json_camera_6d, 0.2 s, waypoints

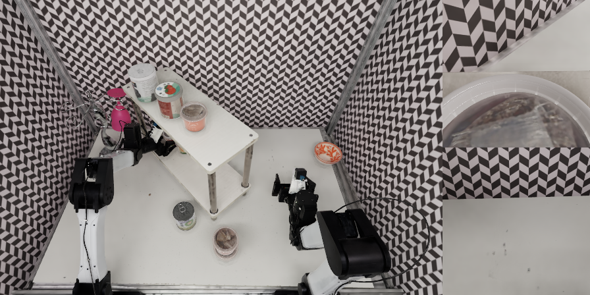R 252 110 890, 3 -64 77, 100 2 -2, 90. L -217 -38 1068, 70 -26 66, 66 57 -48, 69. Camera 883, -1 -64 -77
{"right": {"position": [0.252, 0.110, 0.890], "rotation": [0.004, -0.767, -0.642, 0.999, 0.024, -0.023], "gripper": 0.090}, "left": {"position": [-0.217, -0.038, 1.068], "rotation": [0.258, -0.777, -0.574, 0.664, 0.574, -0.479], "gripper": 0.069}}

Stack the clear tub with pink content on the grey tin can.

{"right": {"position": [0.252, 0.110, 0.890], "rotation": [0.004, -0.766, -0.642, 0.999, 0.024, -0.023], "gripper": 0.090}, "left": {"position": [-0.217, -0.038, 1.068], "rotation": [0.257, -0.777, -0.575, 0.664, 0.574, -0.479], "gripper": 0.029}}
